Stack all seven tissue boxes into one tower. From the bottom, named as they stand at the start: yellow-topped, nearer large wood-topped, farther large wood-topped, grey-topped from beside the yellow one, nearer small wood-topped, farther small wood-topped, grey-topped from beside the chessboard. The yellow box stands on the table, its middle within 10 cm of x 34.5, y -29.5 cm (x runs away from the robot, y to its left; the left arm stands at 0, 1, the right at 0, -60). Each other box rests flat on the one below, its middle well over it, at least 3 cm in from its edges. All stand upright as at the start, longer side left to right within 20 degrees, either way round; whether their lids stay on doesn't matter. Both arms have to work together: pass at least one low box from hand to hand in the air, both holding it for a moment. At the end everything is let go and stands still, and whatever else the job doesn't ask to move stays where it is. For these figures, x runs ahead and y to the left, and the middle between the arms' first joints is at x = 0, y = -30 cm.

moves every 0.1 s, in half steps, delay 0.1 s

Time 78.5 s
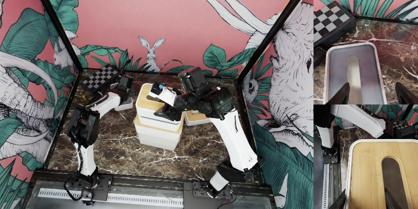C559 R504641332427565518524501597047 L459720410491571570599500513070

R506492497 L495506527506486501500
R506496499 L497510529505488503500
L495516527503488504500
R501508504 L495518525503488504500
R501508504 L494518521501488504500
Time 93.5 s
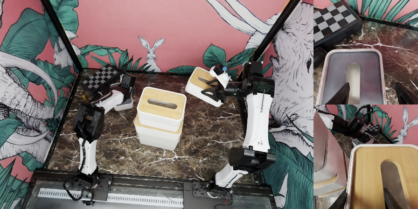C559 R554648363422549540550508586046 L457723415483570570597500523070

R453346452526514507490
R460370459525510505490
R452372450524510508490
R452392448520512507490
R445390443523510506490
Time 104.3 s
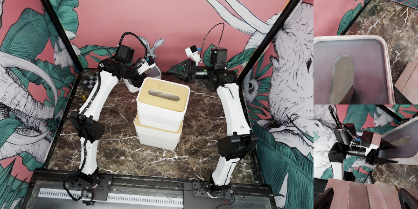C559 R521646380403518517523591534094 L494675392561574530545499411046

R501528538485504519500 L513460481506512489490
R500520535488504521500 L513458483508512488490
R500516533489502520500 L512458486506510489490
R500522533488502521500 L508464490506506491490
R500526535487502519500 L505472493505504493490
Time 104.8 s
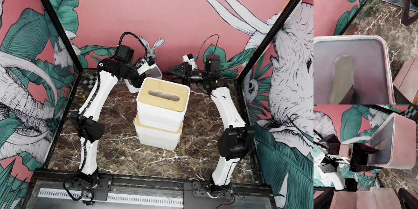C559 R520657387402511518515597518094 L495672390565571529541499409046

R499538539487502519500 L501490496
R500530535490502514500 L500492498
R502534532490502512500 L498492498
R501528526492502512500 L498494498
R502528524492502510500 L498494498
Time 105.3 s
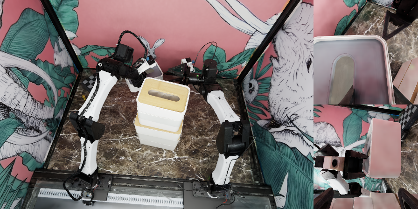C559 R520664391402505519507599509094 L496671390566570528540499408046

R502530524492502510500 L498494498
R502528522493502507500 L498494500
R502524520495502507500
R501522518495502505500
R501524518495502505500
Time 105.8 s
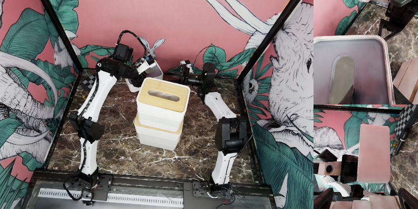C559 R520668394402502519502600503094 L496670389566570528540499408046

R501528518495502505500
R501528518495502505500
R503524514
R502516512
R502512510
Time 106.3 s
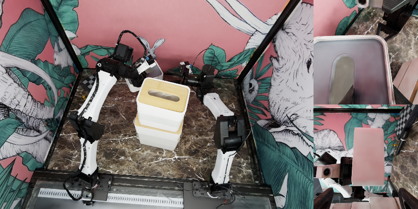C559 R519670395402500519500600500094 L496670390566569528540499408046

R502512510
R502514510
R504514509
R503510506
R503504504
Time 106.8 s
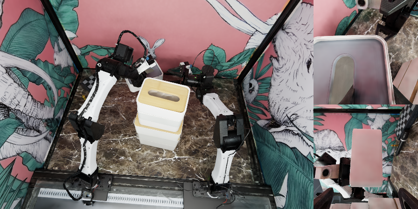C559 R519672396402500519500600500094 L496670390566569528540499408046

hold
hold
hold
hold
hold
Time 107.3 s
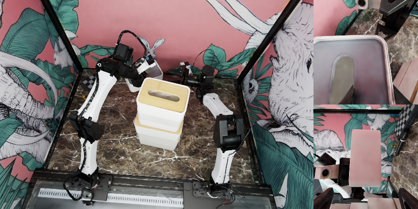C559 R520672396402500520500600500094 L495670390566570528540499408046

hold
R484498503
R469498508500498498500
R455498510
R449494511
R448490505
R458488504
R467486506
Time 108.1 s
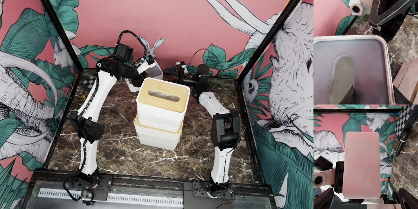C559 R513673398402501519500600499094 L495670390566570528540499408046

R471488507
R470490505
R470490503
R468490502
R472488503
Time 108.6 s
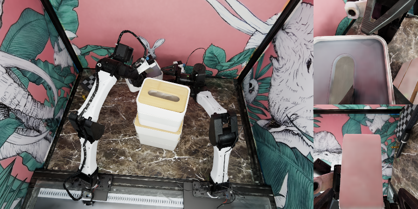C559 R510673399402501520501600499094 L496670390566570529540500408046

R480488502
R484488499
R487488498
R487488498
R487488498
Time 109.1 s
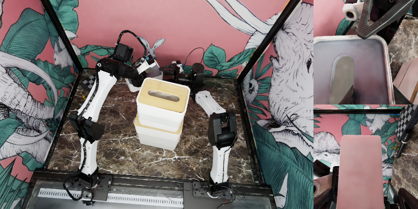C559 R509673400402501520501600499094 L496670390566570529540500408046

R487490498
R491494498502500500460
R496500499500500500460
R500502500498500500460
R502500500498500500460
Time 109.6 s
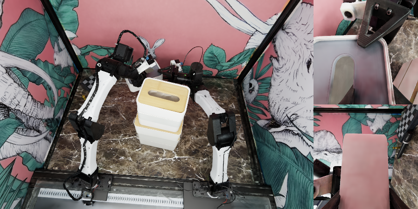C559 R507672399402501519501600500059 L495670390566569529540500409046

R502500500500500500460
R500500500500500500460
hold
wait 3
L500502500500500500518
L500502500500500500518
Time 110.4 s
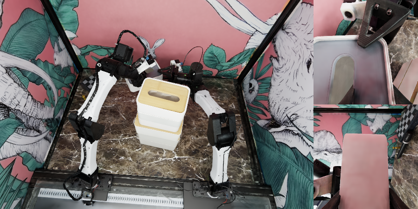C559 R507672399402501519501600500059 L495670390566569529540500409046

L500502500500500500516
R502496500 L499506496
R502492498 L499508494
R502490498 L499508494
R502490498 L492498491
R502490498 L486486488498500498500
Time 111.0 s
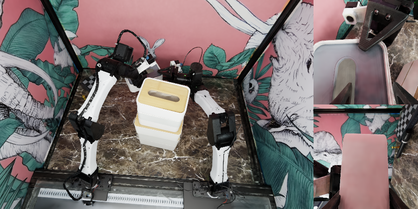C559 R507673399402502519501600498059 L496669391566569530540501409062

R502490498 L477468484499500496500
R502492498 L470448479502502491500
R502492498 L463432476504502489500
R502492498 L459422475508502486500
R502492498 L449430469506502487500
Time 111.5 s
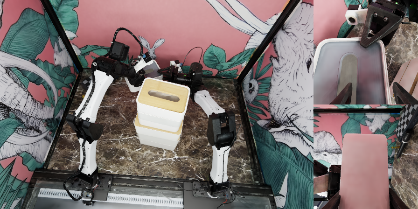C559 R507673399402501519501600499059 L492663389569566531541500409062

R500494498 L443444464502502489500
R500494498 L432464462499502494500
R500494498 L428482464
R502494498 L428500464494504501500
R502496498 L428506464494506501500
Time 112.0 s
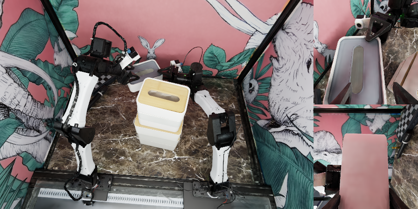C559 R507672399402501519501600499059 L478654385571562535543502410062

R505486495500502500490 L428510462494506503500
R510476490500506500490 L428506460494508501500
R525454479500514502490 L436506463496508501500
R537430467500520502490 L446508463494508501500
R534428473500518502490 L466508468494508501500
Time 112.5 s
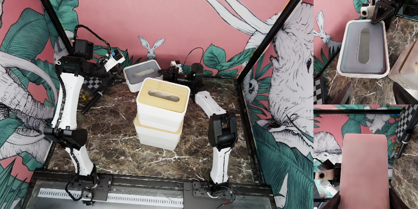C559 R508670397403501523501600499059 L464654380569563535543502410062

R540420476502522502490 L485506474496508499500
R545432480496524503490 L496504480495508497500
R551442476490528502490 L499502484495506497500
R540460487490522500490 L499500486495504497500
R540454487490524502490 L498500488
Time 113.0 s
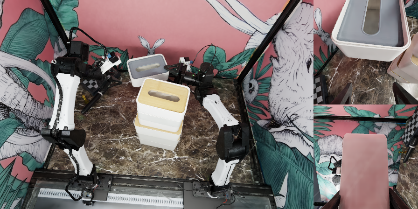C559 R515653390406498534500600504059 L462655379570564532541502409062

R541452482490526502490 L498500490
R549448477490528502490 L498500490
R541456482490524502490 L499500494
R543452482492524501490
R543456482490526502490
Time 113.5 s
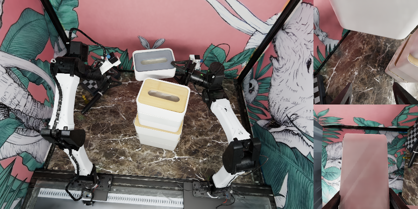C559 R522641385411497546499600505059 L462655377571564530540500408062

R547452479488528500490
R540462485490524502490
R541454478492524501490
R542448476492526501490
R548436471492530501490
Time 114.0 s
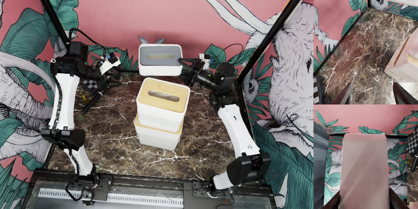C559 R528633379418498557499600502059 L462655377571564530540499408062

R540440476496526503490
R539432468498524502490
R538436465498526502490
R541434460494528503490
R533448468496524503490
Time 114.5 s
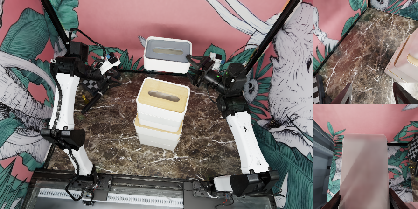C559 R534621372427498568499600502059 L462655377571564530540499408062

R527446458496520503490
R522452451496520503490
R517468462494516501490
R509472450496514501490
R507476440496512501490
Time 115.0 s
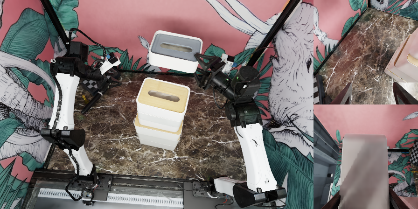C559 R538611363435497576499600503059 L462655377571564530540499408062

R501484429496508501490
R500488423498506500490
R498500423498506500490
R496518432494504499490
R495532440491504498490
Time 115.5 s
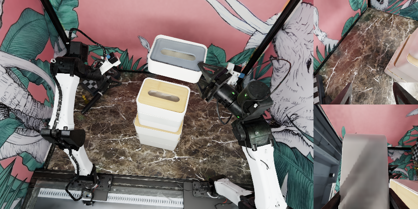C559 R537607345436495576498600505059 L462655377571564530540499408062

R495536448491506496490
R499532470491506496490
R500526476493506497490
R501524482495506497490
R494528479493504497490
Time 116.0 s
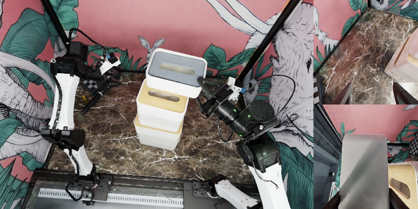C559 R536610335436496576498600503059 L462655377571563530540499408062

R494522481495504497490
R499516492497506496490
R500516498497506496490
R500518500497506496490
R496520499495504497490
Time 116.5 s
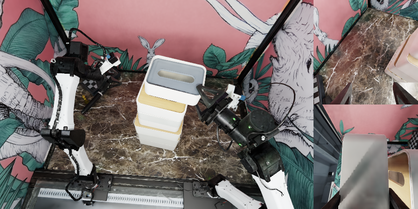C559 R535611330436497577499600503059 L462655377571563530540499408062

R497518494
R497514492
R497514494
R496512501
R498512509
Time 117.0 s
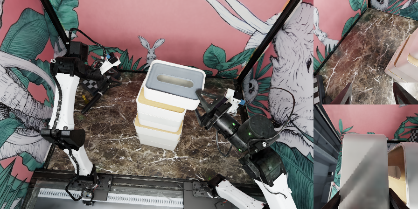C559 R535612326436497577499600502059 L462655377571563530540500408062

R498512511
R496512511
R496512509
R496512509
R494510509
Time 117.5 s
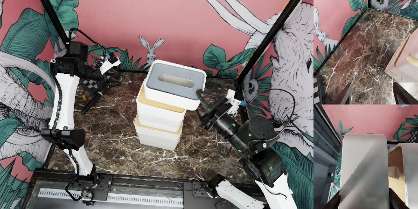C559 R535613327437498578499600502059 L462655377571563530540500408062

R495508507
R496502503
hold
R500512498
R503524495500498500490
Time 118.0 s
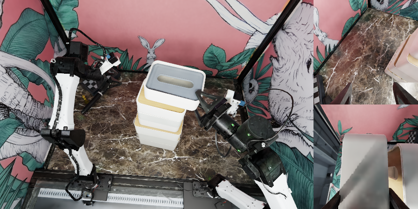C559 R535614327437499578500600501059 L462655377571563530540500408062

R502536498
R503528493
R503510493507496505490
R500512498505496503490
R498506502
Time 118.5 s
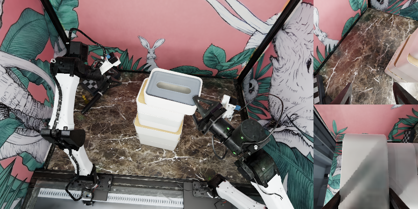C559 R535622327437500577501600500059 L462655377571563530540500408062

hold
hold
hold
hold
hold
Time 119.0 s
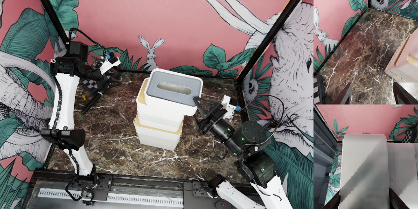C559 R535622327436499577500600501059 L462655377571563530540500408062

R498500500500500500528
R500500498500500500528
R500500500500500500524
R500506500
R500510500
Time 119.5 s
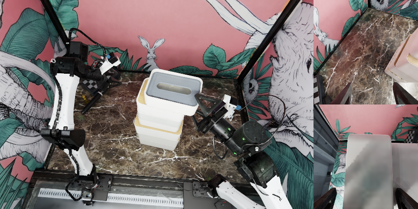C559 R535620327436497577499600503086 L462655377571563530540500408062

R500510500
R506510491
R513510483
R526512467
R534514461
R528514466
R523516471495500497500
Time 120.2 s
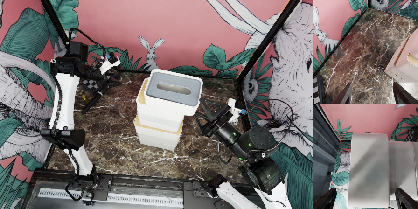C559 R540619320436495577498600505086 L462655377571563530540500408062

R516520477493498495500
R517522481491498496500
R516518477493498495500
R509516480493498497500
R505512481495496497500
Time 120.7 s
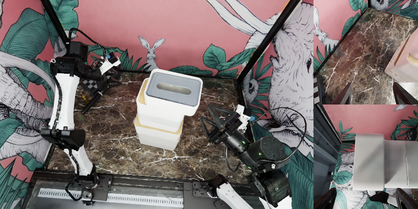C559 R544621317437497577499600504086 L462655377571563530540500408062

R507510484
R511508482
R513506481
R509506480
R503504483
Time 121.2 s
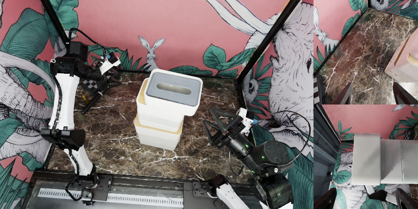C559 R546622315437498578500600503086 L462655377571563530540500408062

R497504486
R500502490
R501500494
R501500494
R503500493
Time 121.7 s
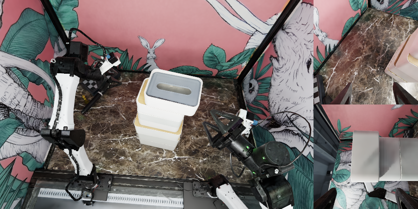C559 R546622314436498577500600502086 L462655377571563530540500408062

R503498493
R503496493
R501496496
hold
hold
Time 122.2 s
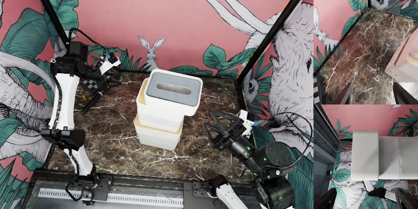C559 R546622313436499576500600502086 L462655377571563530540500408062

hold
hold
hold
hold
hold
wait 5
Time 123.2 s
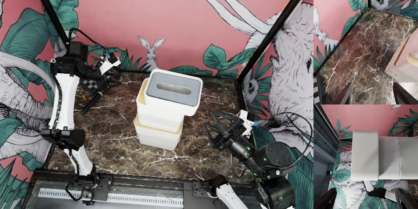C559 R546622313436499577500600502086 L462655377571563530540500408062

hold
hold
hold
hold
hold
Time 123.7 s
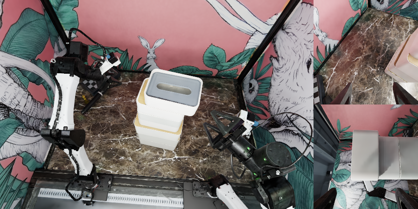C559 R546622313436499577500600502086 L462655377571563530540500408062

done
